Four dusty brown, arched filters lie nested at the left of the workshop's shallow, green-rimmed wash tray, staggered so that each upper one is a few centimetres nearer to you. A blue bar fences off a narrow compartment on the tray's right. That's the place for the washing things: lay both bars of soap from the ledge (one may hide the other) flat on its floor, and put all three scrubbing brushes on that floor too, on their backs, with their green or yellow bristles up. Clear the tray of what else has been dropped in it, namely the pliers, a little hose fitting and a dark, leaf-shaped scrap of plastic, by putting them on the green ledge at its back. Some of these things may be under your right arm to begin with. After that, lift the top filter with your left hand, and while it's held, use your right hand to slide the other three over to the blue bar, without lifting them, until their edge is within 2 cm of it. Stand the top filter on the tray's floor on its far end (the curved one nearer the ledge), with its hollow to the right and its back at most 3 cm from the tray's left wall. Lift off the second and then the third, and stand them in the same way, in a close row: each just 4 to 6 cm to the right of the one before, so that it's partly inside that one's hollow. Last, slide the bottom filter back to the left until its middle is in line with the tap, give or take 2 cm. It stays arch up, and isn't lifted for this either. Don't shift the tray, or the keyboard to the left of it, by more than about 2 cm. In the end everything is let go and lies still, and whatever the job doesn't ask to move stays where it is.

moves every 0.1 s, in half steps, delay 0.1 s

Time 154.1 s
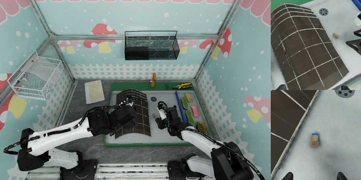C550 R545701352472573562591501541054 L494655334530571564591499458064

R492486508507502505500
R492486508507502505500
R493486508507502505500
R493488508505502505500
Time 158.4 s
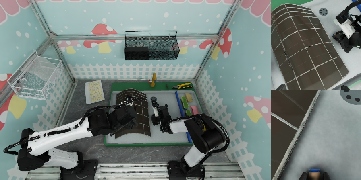C550 R539716366473570566593501537019 L494655334530571564591499458064

R501502496498500500490
R501504496498500500494
R501502496500500498494
R501476496500500498494 L503504495510508510500
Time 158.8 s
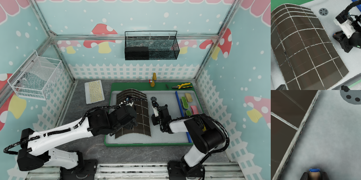C550 R539716366473570566593501537017 L494655334530571564591499458064

R501448496500500498504 L504510489520514518500
R505426505 L503516485531520528500
R502410518 L495524489536520533500
R508426535 L490522494539520537500
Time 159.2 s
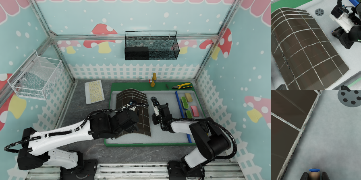C550 R539709366473570566593501537017 L497656331531568566586508450064

R515448542500502500500 L491512496542520534500
R526466556 L491506496544520531500
R524472564 L491504496544520531500
R522478573498500498500 L489504496544520531500
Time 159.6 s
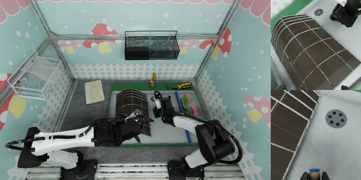C550 R542699375475570567594501533018 L498661328530561573574534442064

R520478573 L491504496544520531500
R518476574 L491504496544520531500
R519478576502498500500 L493504495544520531500
R520482575 L493502495544520531500
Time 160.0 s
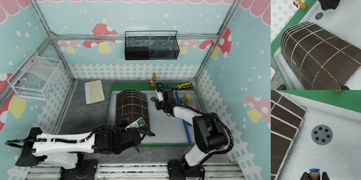C550 R546696387477570567595501532018 L498664325532552579559555441064

R519486576 L494502493544520531500
R521488577500498502500 L494502493543520529500
R521490577 L496502491543520529500
R521494579502498502500 L496502491543520529500
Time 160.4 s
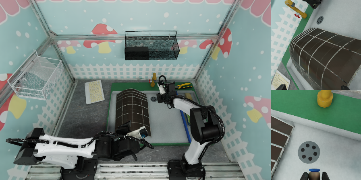C550 R550695398478571567595501530018 L499666323535544583543572445064

R521498577502498500500 L496500491543520529500
R521502579502500500500 L496498491543520528500
R521504579 L498498490543520528500
R524508581 L500498490541520528500
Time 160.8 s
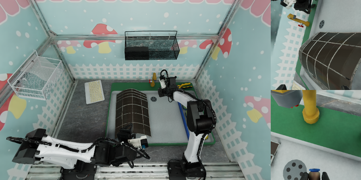C550 R553694411479570568596501529018 L499669320540534585523586455064

R523510579500500502500 L500498490541520528500
R523512579 L499498488541522528500
R522514575 L499498488540522526500
R515512550 L498492492530514516500
